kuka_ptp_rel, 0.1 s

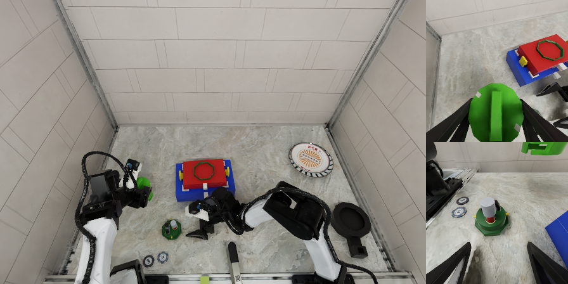R joints 54 125 55 39 -37 -19, 211 148 23, -8 90 -42, 100 8 -2, 90. L joints 18 54 38 -30 24 24, 285 316 169, 73 -21 -65, -29 -96 -1, 72. Camera -122 66 886, 65 -1 -76, -1 -100 1

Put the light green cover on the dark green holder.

R: PTP_REL {A1 0.01, A2 -0.03, A3 0.00, A4 -0.10, A5 -0.02, A6 -0.21}
R: GRIP(89.7)
L: PTP_REL {A1 -0.84, A2 -1.92, A3 -0.21, A4 -2.20, A5 0.97, A6 1.24}
L: GRIP(66.6)
